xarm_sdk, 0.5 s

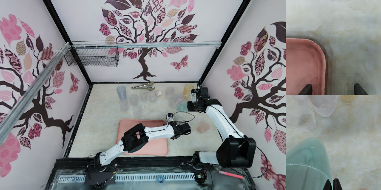R 336 -312 170, 48 -1 -88, -1 -100 1, 4. L 242 -155 29, 56 0 -83, -3 -100 -2, 54. Camera -115 40 887, 62 -1 -78, -2 -100 -1
right.set_servo_cartesian([335.8, -311.6, 170.2, 179.4, -28.8, -0.5])
right.set_gripper_position(36)
left.set_servo_cartesian([242.1, -155.4, 28.9, -178.9, -34.1, -2.1])
left.set_gripper_position(504)

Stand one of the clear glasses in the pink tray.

right.set_servo_cartesian([335.8, -311.6, 170.2, 179.3, -28.7, -0.4])
right.set_gripper_position(0)
left.set_servo_cartesian([285.9, -13.9, 101.8, -180.0, -30.6, -9.1])
left.set_gripper_position(848)
